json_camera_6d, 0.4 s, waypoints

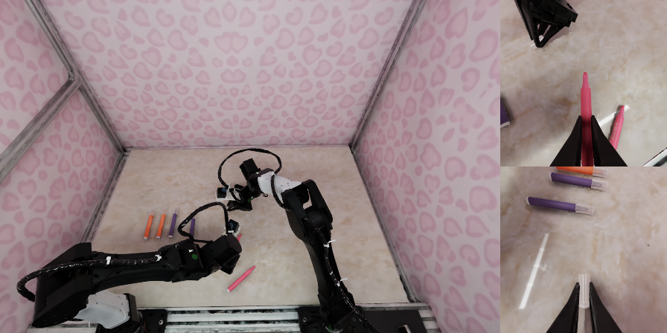R -81 165 979, -65 55 52, -17 -78 60, 14. L -66 286 814, 30 14 94, 89 33 -33, 14. Camera 881, -1 -64 -77
{"right": {"position": [-0.081, 0.165, 0.979], "rotation": [-0.738, -0.298, -0.605, -0.175, -0.782, 0.599], "gripper": 0.014}, "left": {"position": [-0.066, 0.286, 0.814], "rotation": [0.353, -0.935, 0.027, 0.887, 0.326, -0.326], "gripper": 0.014}}

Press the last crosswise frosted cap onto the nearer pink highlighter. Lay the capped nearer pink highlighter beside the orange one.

{"right": {"position": [-0.003, 0.108, 0.938], "rotation": [-0.448, 0.213, -0.868, -0.267, -0.959, -0.098], "gripper": 0.000}, "left": {"position": [-0.095, 0.194, 0.862], "rotation": [0.533, -0.846, 0.018, 0.684, 0.418, -0.598], "gripper": 0.000}}
